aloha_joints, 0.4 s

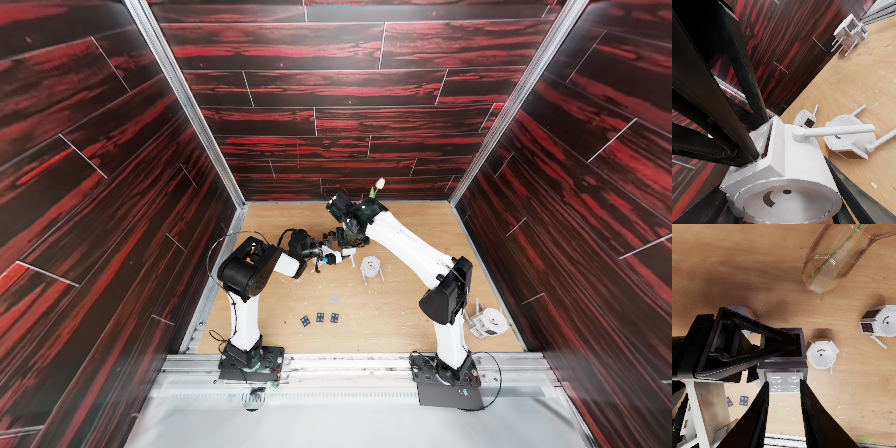R joints 45 119 123 -77 10 35, 337 2 199, 31 7 -95, 16 -99 -2, 32. L joints -22 117 46 70 55 55, 361 9 149, 21 -98 0, -57 -12 -81, 72. Camera -58 26 795, 63 4 -78, 5 -100 -1
[-0.384, 2.037, 0.811, 1.215, 0.968, 0.955, 0.76, 0.785, 2.081, 2.139, -1.350, 0.171, 0.609, 0.34]

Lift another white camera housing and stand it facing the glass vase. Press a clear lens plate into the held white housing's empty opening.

[-0.384, 2.037, 0.811, 1.215, 0.968, 0.955, 0.33, 0.785, 2.076, 2.138, -1.346, 0.173, 0.609, 0.28]
